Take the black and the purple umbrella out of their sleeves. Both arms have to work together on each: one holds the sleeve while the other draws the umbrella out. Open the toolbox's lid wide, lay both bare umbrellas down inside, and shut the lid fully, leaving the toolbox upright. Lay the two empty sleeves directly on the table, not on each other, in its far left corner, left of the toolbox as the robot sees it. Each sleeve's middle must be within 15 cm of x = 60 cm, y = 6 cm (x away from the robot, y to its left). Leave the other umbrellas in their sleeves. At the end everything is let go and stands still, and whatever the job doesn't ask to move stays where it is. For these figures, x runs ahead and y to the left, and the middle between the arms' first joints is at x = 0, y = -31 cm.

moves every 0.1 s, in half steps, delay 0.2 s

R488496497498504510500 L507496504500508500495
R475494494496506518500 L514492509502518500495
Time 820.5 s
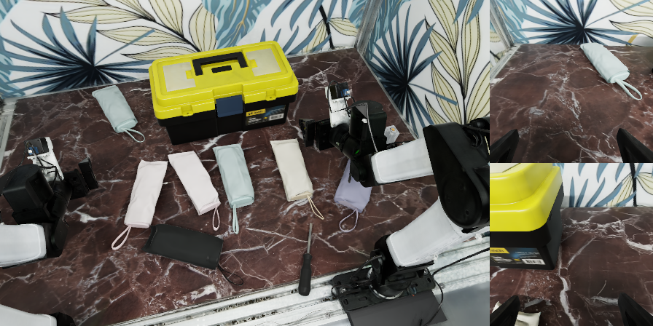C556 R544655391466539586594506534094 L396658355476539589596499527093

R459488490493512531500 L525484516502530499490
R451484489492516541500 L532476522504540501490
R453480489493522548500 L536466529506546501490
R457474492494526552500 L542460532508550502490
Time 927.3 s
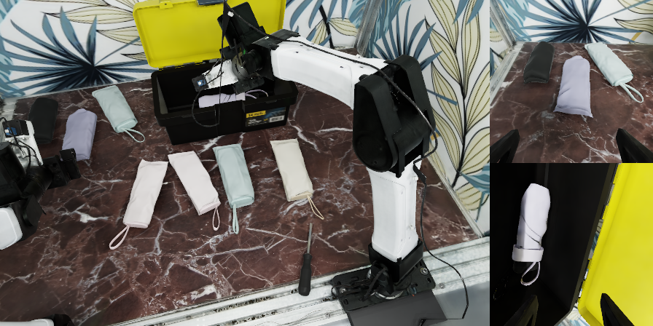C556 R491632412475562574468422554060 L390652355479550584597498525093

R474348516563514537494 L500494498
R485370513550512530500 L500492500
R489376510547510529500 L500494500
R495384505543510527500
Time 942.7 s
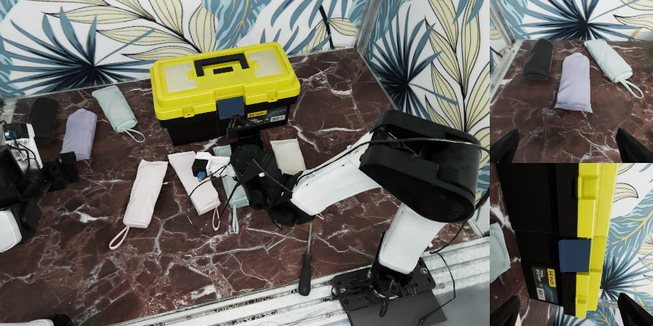C556 R494645369473521594494402520094 L390651355480549585597499524093

R521502489501506496500
R521502490501506496500
R521500490
R519500490
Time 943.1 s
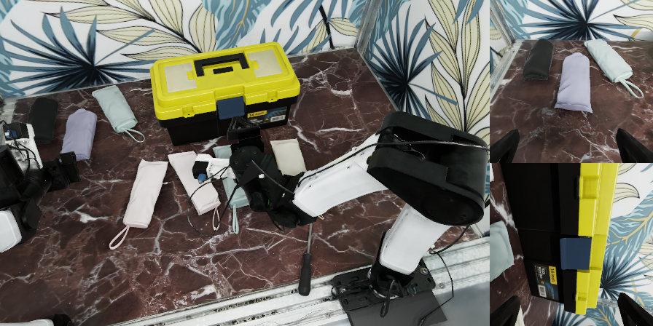C556 R495645368474522594493402520094 L390651355480549585597499524093

R516498492
R509496496
R504498499
hold
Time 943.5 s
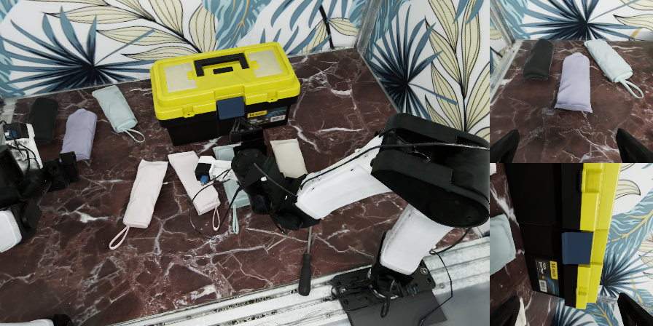C556 R497645367476521595492402520094 L390651355480549585597499524093

hold
hold
hold
hold
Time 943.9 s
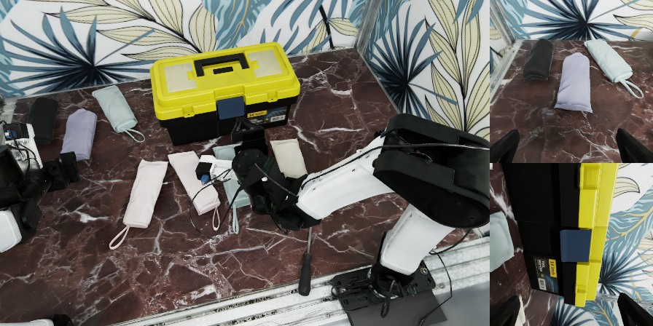C556 R497645367477521595492402520094 L390651355480549585597499524093

hold
hold
hold
hold
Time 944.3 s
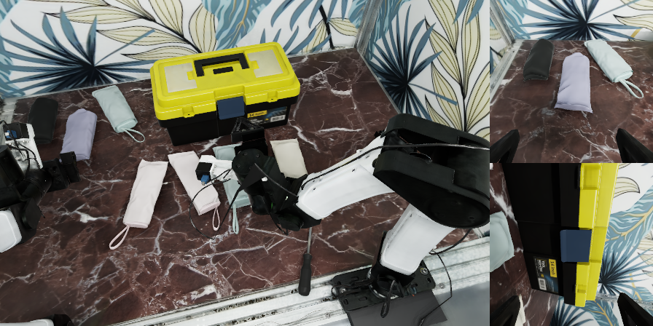C556 R497645367477521595492402520094 L390651355480549585597499524093

hold
hold
hold
hold
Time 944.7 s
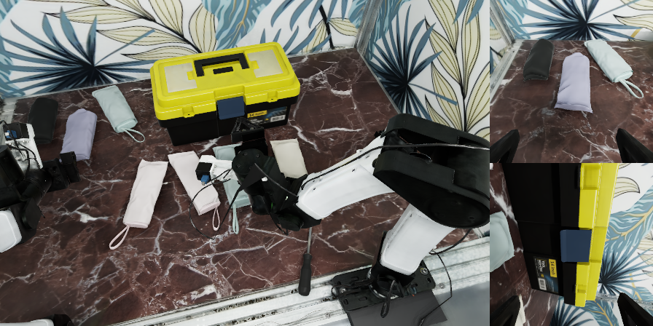C556 R497645367477521595492402520094 L390651355480549585597499524093

hold
hold
hold
hold
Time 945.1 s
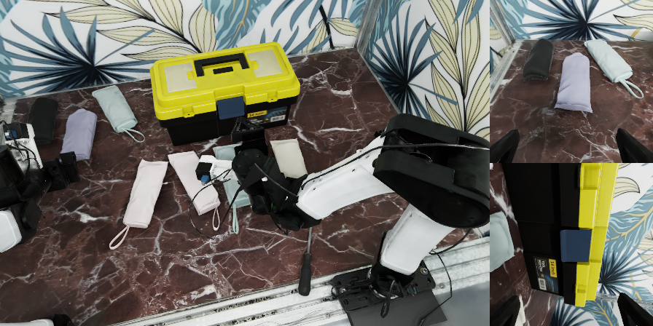C556 R497645367477521595492402520094 L390651355480549585597499524093

done
